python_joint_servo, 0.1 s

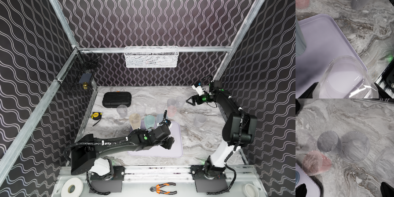R joints -8 103 85 -43 -36 -25, 444 -266 171, 46 53 -71, 51 -81 -27, 93. L joints -69 84 55 -17 -5 -34, 164 -63 144, 34 -60 -73, -59 -74 33, 70. Camera -123 58 881, 63 0 -77, -1 -100 -1
right.servo_j([-0.133, 1.806, 1.479, -0.747, -0.627, -0.433])
right.gripper.move(0.093)
left.servo_j([-1.205, 1.458, 0.952, -0.304, -0.094, -0.590])
left.gripper.move(0.070)

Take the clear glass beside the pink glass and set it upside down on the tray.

right.servo_j([-0.162, 1.903, 1.601, -0.862, -0.523, -0.607])
right.gripper.move(0.094)
left.servo_j([-1.249, 1.578, 1.053, -0.421, -0.189, -0.536])
left.gripper.move(0.066)
